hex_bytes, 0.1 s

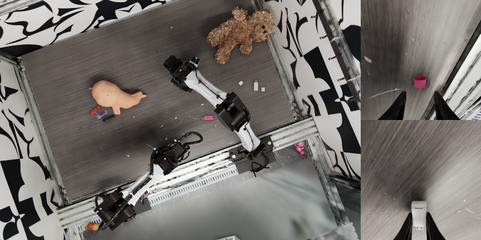R 10 1368 234, -2 100 -1, 88 1 -48, 17. L -67 1356 -106, -1 100 -1, 55 0 -83, 41. Camera 1389, 0 100 5, 100 0 0

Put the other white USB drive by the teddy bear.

8028A3796800800800E537FF80282280080080089E
